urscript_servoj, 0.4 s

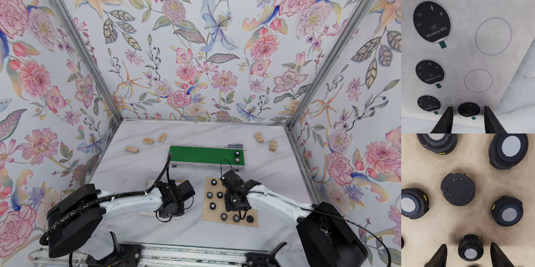R joints 36 86 42 -39 5 30, 211 -165 24, 15 2 -99, 10 -100 -1, 49. L joints -54 95 49 -42 -5 -63, 171 101 17, 10 2 -99, 18 -98 0, 37. Camera -44 -36 809, 65 4 -76, 6 -100 -1
servoj([0.6229, 1.5066, 0.7358, -0.6729, 0.0853, 0.5299]) # right
rq_move(122) # right
servoj([-0.9417, 1.6502, 0.8498, -0.7260, -0.0788, -1.1068]) # left
rq_move(155) # left

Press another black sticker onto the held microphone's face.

servoj([0.6223, 1.5229, 0.7365, -0.6854, 0.0839, 0.5297]) # right
rq_move(121) # right
